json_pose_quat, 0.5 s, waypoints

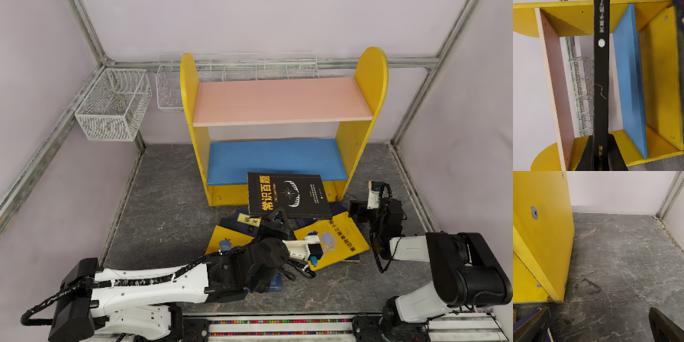R 385 -317 86, 92 -6 -40, -4 -100 5, 92. L 209 7 296, 93 -34 -16, -12 12 -99, 10. Camera -134 71 872, 64 -1 -77, -2 -100 0
{"right": {"position": [0.385, -0.317, 0.086], "rotation": [0.031, 0.836, -0.004, 0.548], "gripper": 0.092}, "left": {"position": [0.209, 0.007, 0.296], "rotation": [0.390, -0.415, 0.638, -0.519], "gripper": 0.010}}

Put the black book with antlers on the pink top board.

{"left": {"position": [0.276, 0.029, 0.403], "rotation": [0.388, -0.394, 0.608, -0.570], "gripper": 0.000}}
